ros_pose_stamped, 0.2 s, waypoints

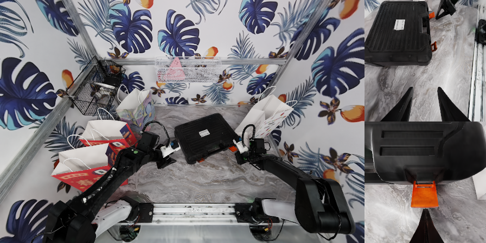R 299 -275 31, 50 20 -84, 37 -93 0, 0. L 231 111 145, 24 -66 -71, -93 -36 2, 47. Camera -55 58 798, 63 0 -78, 0 -100 0
right_pose: {position: {x: 0.2988, y: -0.2753, z: 0.0314}, orientation: {x: -0.943, y: -0.182, z: -0.275, w: 0.052}}
right_gripper: {position: 0.0000}
left_pose: {position: {x: 0.2309, y: 0.1109, z: 0.1453}, orientation: {x: 0.765, y: -0.522, z: 0.306, w: 0.221}}
left_gripper: {position: 0.0468}

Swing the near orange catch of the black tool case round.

right_pose: {position: {x: 0.3152, y: -0.2702, z: 0.0371}, orientation: {x: -0.963, y: -0.179, z: -0.200, w: 0.034}}
left_pose: {position: {x: 0.2308, y: 0.1108, z: 0.1447}, orientation: {x: 0.766, y: -0.519, z: 0.310, w: 0.218}}
left_gripper: {position: 0.0470}
